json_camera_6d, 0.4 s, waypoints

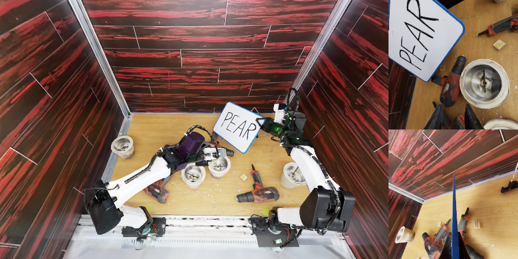R 322 -46 817, -47 -42 78, 75 27 60, 5. L 81 104 757, 65 -1 76, 10 99 -8, 24. Camera 897, -1 -63 -78
{"right": {"position": [0.322, -0.046, 0.817], "rotation": [0.460, -0.866, -0.195, 0.755, 0.265, 0.600], "gripper": 0.005}, "left": {"position": [0.081, 0.104, 0.757], "rotation": [0.752, -0.132, -0.645, 0.104, 0.991, -0.082], "gripper": 0.024}}

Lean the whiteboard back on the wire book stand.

{"right": {"position": [0.367, -0.069, 0.825], "rotation": [0.361, -0.771, -0.524, 0.860, 0.058, 0.507], "gripper": 0.000}, "left": {"position": [0.086, 0.145, 0.797], "rotation": [0.920, -0.228, -0.318, 0.087, 0.912, -0.401], "gripper": 0.023}}
